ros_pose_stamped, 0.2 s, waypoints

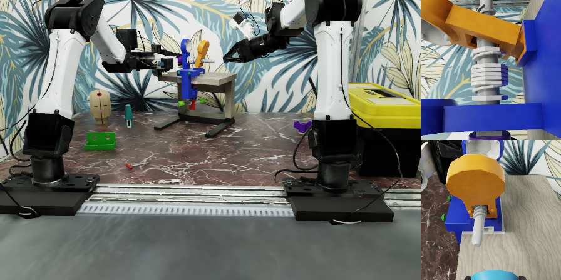R 458 -88 253, 38 85 -35, 91 -41 1, 32. L 522 82 240, 46 -89 -1, -1 1 -100, 26. Camera -658 -73 354, 95 4 -32, 4 -100 0
right_pose: {position: {x: 0.4583, y: -0.0885, z: 0.2532}, orientation: {x: -0.688, y: -0.451, z: -0.480, w: 0.305}}
right_gripper: {position: 0.0315}
left_pose: {position: {x: 0.5221, y: 0.0816, z: 0.2398}, orientation: {x: -0.170, y: 0.690, z: -0.684, w: 0.164}}
left_gripper: {position: 0.0260}

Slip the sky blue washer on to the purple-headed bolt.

right_pose: {position: {x: 0.4569, y: -0.0763, z: 0.2500}, orientation: {x: -0.681, y: -0.453, z: -0.482, w: 0.316}}
right_gripper: {position: 0.0000}
left_pose: {position: {x: 0.5124, y: 0.0742, z: 0.2398}, orientation: {x: -0.174, y: 0.694, z: -0.680, w: 0.159}}
left_gripper: {position: 0.0241}
